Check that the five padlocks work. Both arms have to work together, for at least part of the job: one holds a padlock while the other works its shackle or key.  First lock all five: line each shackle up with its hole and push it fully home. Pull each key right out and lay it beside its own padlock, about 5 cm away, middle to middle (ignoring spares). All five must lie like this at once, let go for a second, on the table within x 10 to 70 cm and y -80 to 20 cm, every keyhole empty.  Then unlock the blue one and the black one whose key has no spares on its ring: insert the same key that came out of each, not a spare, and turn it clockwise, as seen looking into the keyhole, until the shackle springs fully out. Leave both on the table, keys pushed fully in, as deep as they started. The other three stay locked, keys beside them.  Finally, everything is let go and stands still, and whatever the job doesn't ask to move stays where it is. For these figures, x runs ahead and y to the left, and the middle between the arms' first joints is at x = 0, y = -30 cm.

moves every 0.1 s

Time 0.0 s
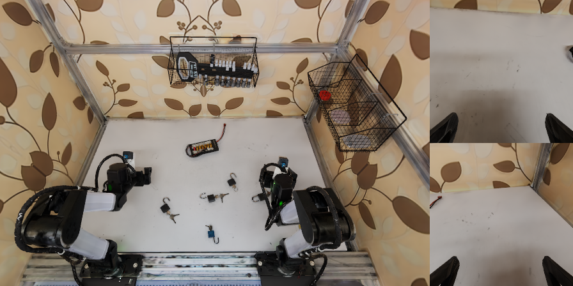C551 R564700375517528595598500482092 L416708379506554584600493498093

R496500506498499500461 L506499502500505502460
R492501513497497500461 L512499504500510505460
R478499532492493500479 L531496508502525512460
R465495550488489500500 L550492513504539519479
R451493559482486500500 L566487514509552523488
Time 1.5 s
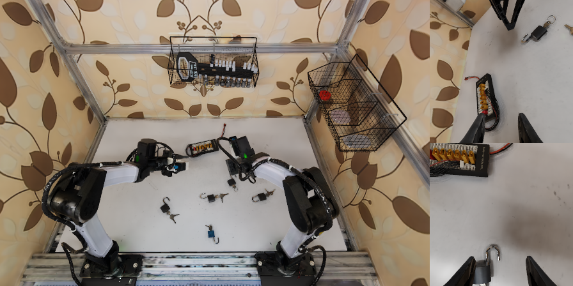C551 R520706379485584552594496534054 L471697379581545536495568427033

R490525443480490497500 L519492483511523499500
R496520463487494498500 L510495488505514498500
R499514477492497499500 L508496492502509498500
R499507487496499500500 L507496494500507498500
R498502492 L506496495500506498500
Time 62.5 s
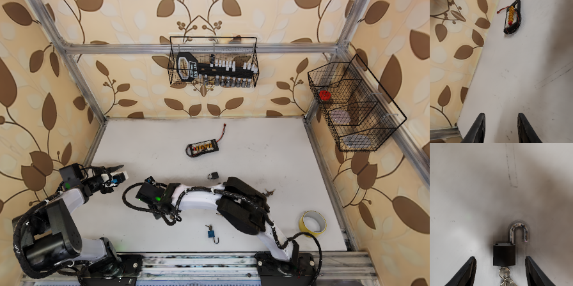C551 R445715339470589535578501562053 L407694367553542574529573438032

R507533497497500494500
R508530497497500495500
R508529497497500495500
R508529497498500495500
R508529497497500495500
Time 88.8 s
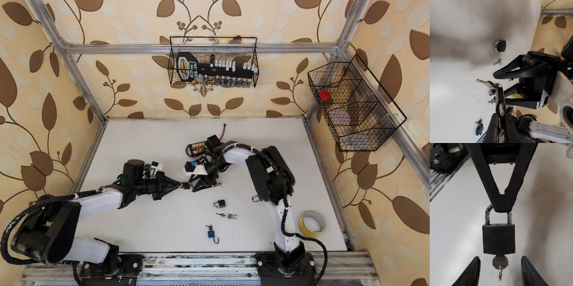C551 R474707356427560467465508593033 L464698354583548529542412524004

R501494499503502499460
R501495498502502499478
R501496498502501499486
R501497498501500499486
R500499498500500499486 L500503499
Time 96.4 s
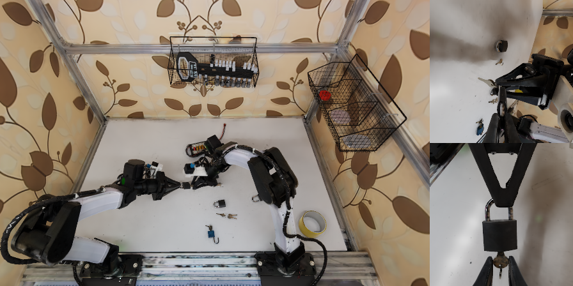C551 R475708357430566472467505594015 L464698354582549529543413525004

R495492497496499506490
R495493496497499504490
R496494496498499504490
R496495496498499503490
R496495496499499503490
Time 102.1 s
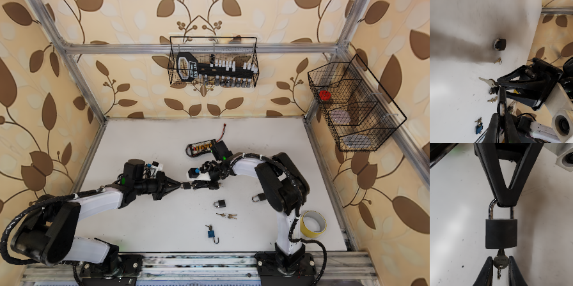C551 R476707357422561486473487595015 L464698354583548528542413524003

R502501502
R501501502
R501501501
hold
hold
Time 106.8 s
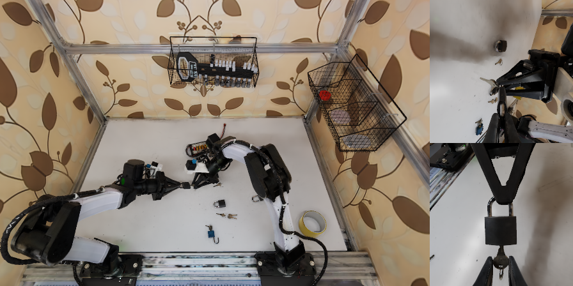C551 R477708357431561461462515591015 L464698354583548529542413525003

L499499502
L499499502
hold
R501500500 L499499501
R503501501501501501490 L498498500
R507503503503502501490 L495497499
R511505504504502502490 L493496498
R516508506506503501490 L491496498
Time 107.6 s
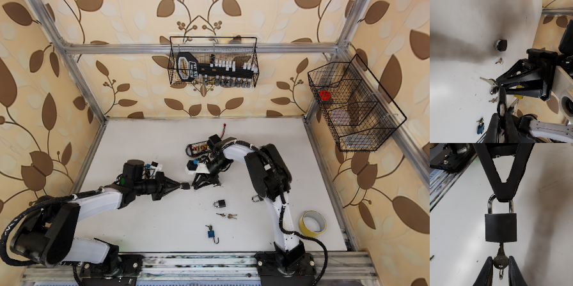C551 R478709357430559461462515591015 L463698353582549529543413524003

R519508508508504500490 L490494498
R516504506510503499490 L493495498
R513500505513501499490 L497495496
R512498498516500490490 L499496497
R513500492519499481490 L500496497
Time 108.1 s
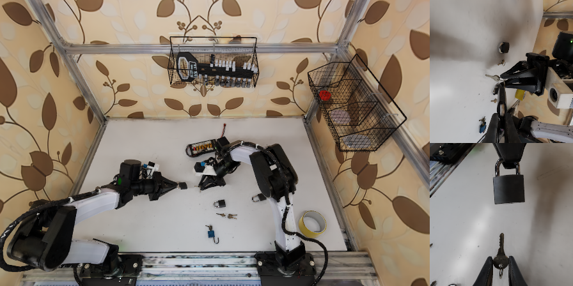C551 R484711357430562466465511593015 L460698353581550531544414525003

R515502486520499473490 L502504499501502499498
R515504483521499469490 L505513500501502501498
R514510484518501469490 L508522503501501503498
R513514486516504470490 L510528506502501504498
R504519492512505478490 L510529508503500505498
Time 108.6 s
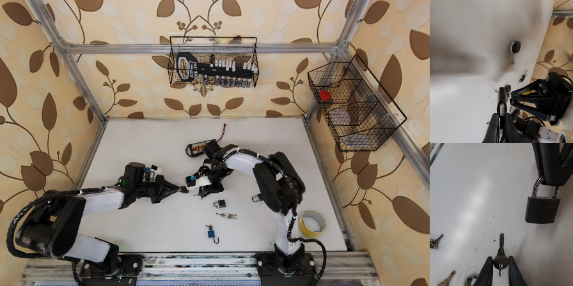C551 R484711348451584475461504592015 L462706353579554528548416527003

R496521496509506485490 L510527510505500505498
R492522501508506490490 L508521511506499504498
R490525503507506493490 L506516511506499503498
R490528503506505494490 L504509509506499501498
R491528502505504494490 L503505507505500500498
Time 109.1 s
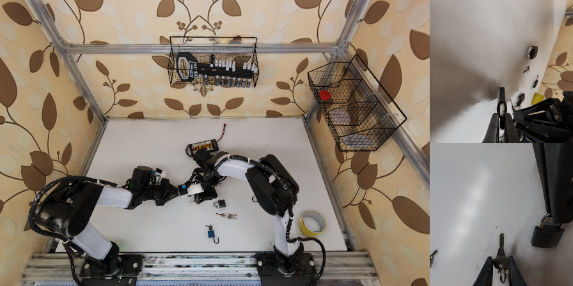C551 R479717344457588478462505593015 L463715354576558529552419526003

R491522503506504495490 L503502505504500499498
R490517503506504495490 L503500504503500499498
R491512504506504496490 L503500503
R492510505506504496490 L502500502
R495507508507504496490 L502500502
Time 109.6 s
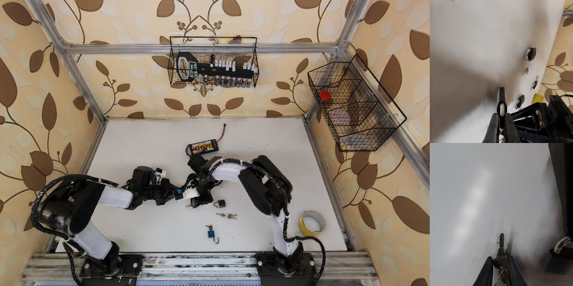C551 R476721342459588477463506593015 L464715355577557530552418524003

R497506510507504497490 L502501501
R498505510507504497490 L502501501
R499505511507503497490
R499505510507503497490
R499505510507503497490
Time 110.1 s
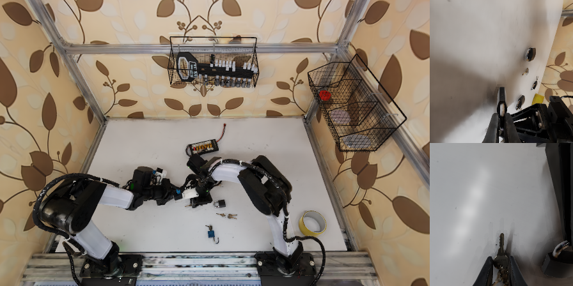C551 R475721342459589479464505593015 L464715356577556531552417523003

R499504509506503498490
R501503506504502498490
R502503504502501498490
R502503501
R502502499
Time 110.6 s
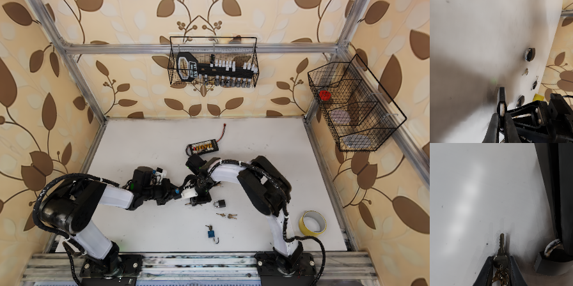C551 R475722344460590484466501594015 L464715356577556531552417522003

hold
hold
hold
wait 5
R500500499500500500525 L500500500500500500514
R500499499500500501525 L500500500500500500512
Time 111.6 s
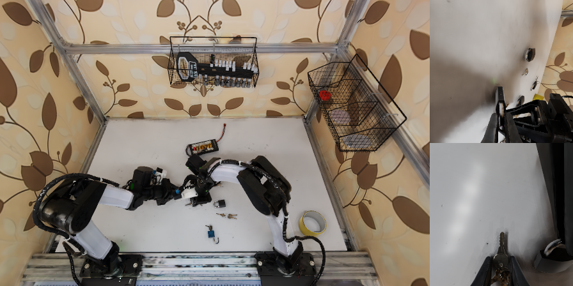C551 R475722344461591484466502594028 L464715356577556531551417523010

R500499499500500501520 L500500500500500500509
hold
hold
hold
R499498500 L498501499
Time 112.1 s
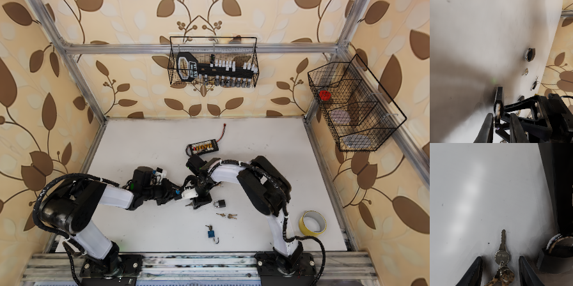C551 R475723344461591484466502594038 L464715356577556531551417523015

R498498500 L497502499
R499498500 L492504497
R499497500 L488505496
R500492500 L482503493
R500486500 L477499492
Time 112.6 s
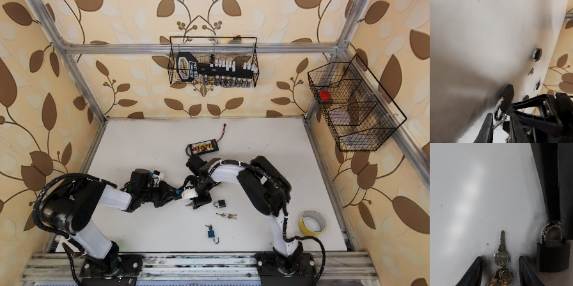C551 R475723344461591484466502594038 L460718354576558531552418526015

R501473501499501500500 L477486490503503499500
R502460502499503500500 L478474488503504499500
R511459511496517497515 L482463487502505499500
R522464518492530494515 L484462485499505500500
R538478522487546490509 L490473486497505500500
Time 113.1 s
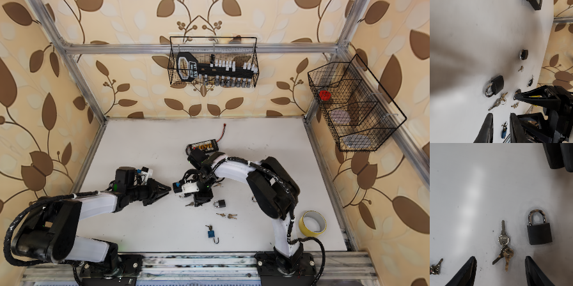C551 R479712345461591485481508598052 L452706353576555535551417521015

R548489526483556487500 L495483489496504500500
R553496525483562486500 L511493494497507500517
R556500520482564485500 L524493502500509501517
R557501516482566485500 L547485512506513500510
R556500515483567485500 L564481518509514500500
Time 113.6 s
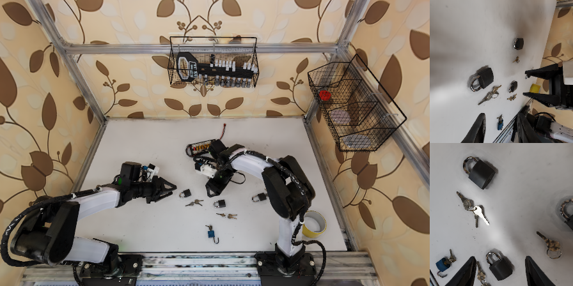C551 R498711353466594492554526580052 L461704352579557524554418516032

R557499513484567486500 L573480519512512499500
R557499511484568487500 L575479519513510497500
R557500507485568487500 L575479513513508495500
R557500504486568487500 L576479509512507494500
R556500501486568488500 L576478501512506492500
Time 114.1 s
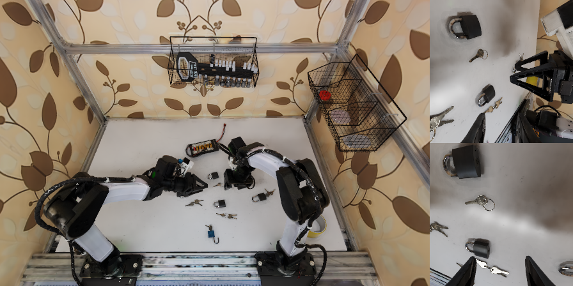C551 R518711356475597496596525509052 L492701352584553513554416495032

R556499499487568488500 L576477496511506491500
R556499497488569488500 L560479496509504492500
R555500493488569487500 L546480500508502492500
R554500490489569487500 L525483506506499494500
R553501488490568487500 L513485510505497495500
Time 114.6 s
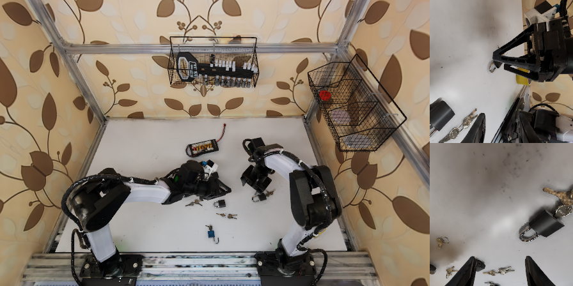C551 R535711355482598498577513437052 L512699346588547509548414485032

R545505488492558488500 L506487511504497497500
R537509490493548489500 L505488510504497497500
R525510494495531492500 L504488510503498497500
R517510498498518493500 L504488509503498497500
R512506501500509494500 L504489508503499498500
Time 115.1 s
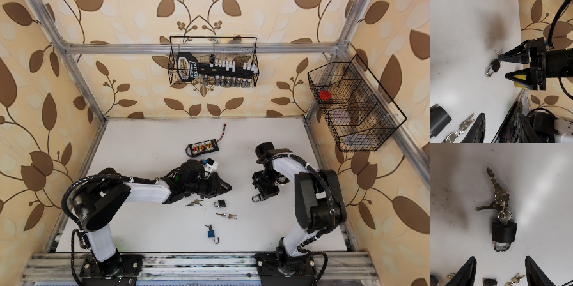C551 R545714351488599497533501406053 L513697348588545512547413484032

R510504502500505495500 L503493504
R510502502500503495500 L501497502
R510502502500503495500
R510502501500502495500
R510502501499502495500
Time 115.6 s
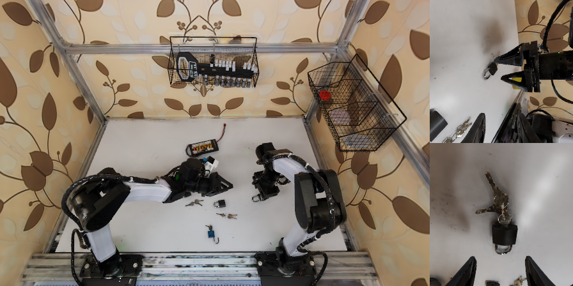C551 R545714351489599498531501405053 L513695349589544513546413484032

R509501500499501495500
R506501500499501497500
R503501499
R502501499
hold
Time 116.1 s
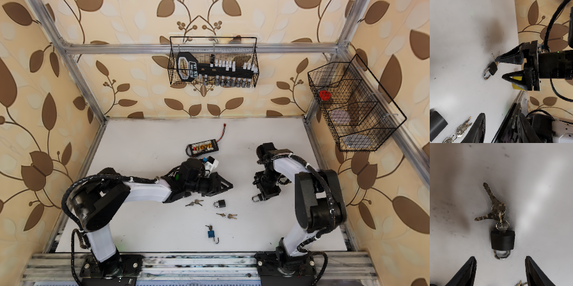C551 R547715351493600498530500404053 L513695349589544513546413483032

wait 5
R499499501
R499499501
R499499501
R500502502
R501504502
R502513502
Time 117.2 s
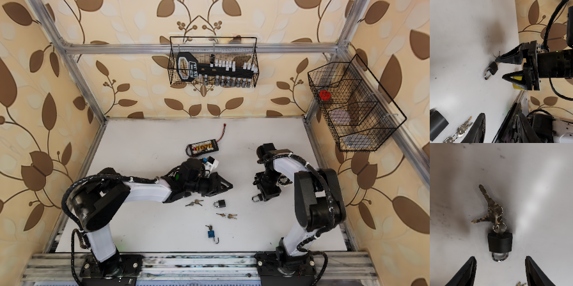C551 R548716351493600496529499404053 L513696349589545513546413483032

R502520502
R501523501
R500522499
R499515501
R499510501
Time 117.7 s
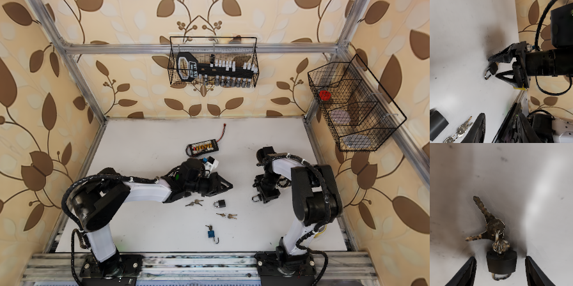C551 R548722352493600496528499404053 L513696349588545513546413483032

R500507500
R500505498
R500505496
R500505496
R500505496
